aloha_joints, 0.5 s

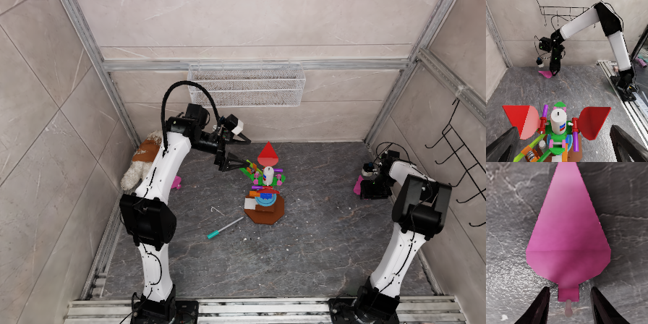R joints -21 125 91 -49 -3 -21, 415 -462 19, 14 0 -99, -1 -100 0, 42. L joints -13 115 123 -72 71 61, 378 53 343, -8 -95 -29, -100 8 3, 91. Camera -122 67 897, 64 -1 -77, -1 -100 0
[-0.230, 2.012, 2.146, -1.249, 1.241, 1.066, 0.98, -0.361, 2.182, 1.589, -0.851, -0.045, -0.362, 0.45]

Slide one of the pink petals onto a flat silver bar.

[-0.230, 2.012, 2.146, -1.249, 1.241, 1.066, 0.98, -0.358, 2.182, 1.589, -0.850, -0.045, -0.362, 0.05]
